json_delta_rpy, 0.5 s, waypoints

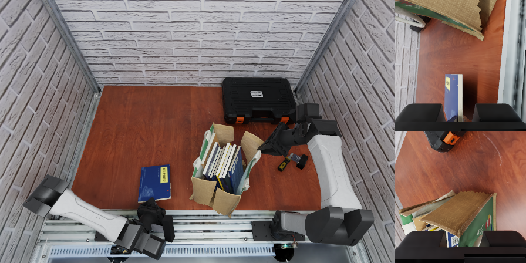R 244 -221 232, 34 45 -83, -47 -68 -56, 11. L 102 193 73, 77 -34 -54, -59 -7 -80, 8. Camera -118 25 928, 54 -1 -84, -1 -100 1

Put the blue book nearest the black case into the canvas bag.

{"right": {"rotation": {"roll": 0.2, "pitch": 0.4, "yaw": -0.6}, "grip": 0.00}, "left": {"position": {"x": -3.6, "y": -2.8, "z": 32.6}, "rotation": {"roll": 0.9, "pitch": -4.5, "yaw": -0.3}, "grip": 0.00}}
